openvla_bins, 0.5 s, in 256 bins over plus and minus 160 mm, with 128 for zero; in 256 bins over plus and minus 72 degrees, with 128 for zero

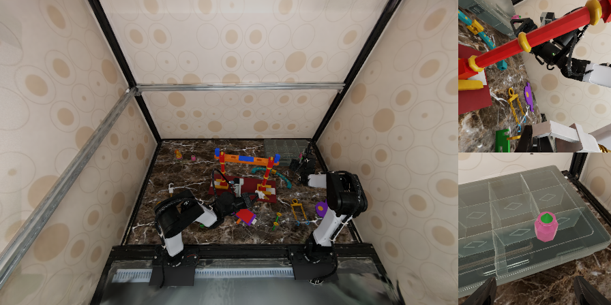R 429 63 1015, 23 -29 93, 95 27 -15, 71. L 135 208 804, 90 -26 36, 26 -35 -90, 4. Camera 897, 0 -65 -76

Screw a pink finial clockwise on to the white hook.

126 129 131 128 126 127 202 128 128 128 128 128 128 0
